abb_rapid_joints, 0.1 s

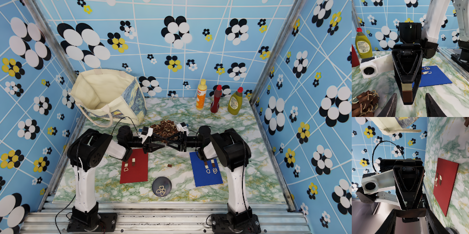R joints 20 123 48 75 -71 91, 338 -16 129, -1 100 0, -2 0 -100, 40. L joints -20 122 47 74 72 1, 333 18 132, -2 -100 0, -100 2 1, 39. Camera -120 -60 886, 63 1 -77, 1 -100 -1
T_ROB_R: MoveAbsJ [20.0,123.3,48.2,75.4,-71.0,90.9], vmax, fine, tool0;
T_ROB_R: g_MoveTo 39.5;
T_ROB_L: MoveAbsJ [-20.1,121.9,47.4,73.9,72.0,0.5], vmax, fine, tool0;
T_ROB_L: g_MoveTo 39.3;

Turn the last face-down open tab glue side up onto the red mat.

T_ROB_R: MoveAbsJ [20.0,123.3,48.2,75.3,-71.0,90.9], vmax, fine, tool0;
T_ROB_R: g_MoveTo 34.8;
T_ROB_L: MoveAbsJ [-21.7,122.3,48.1,73.8,68.4,-0.1], vmax, fine, tool0;
T_ROB_L: g_MoveTo 40.3;
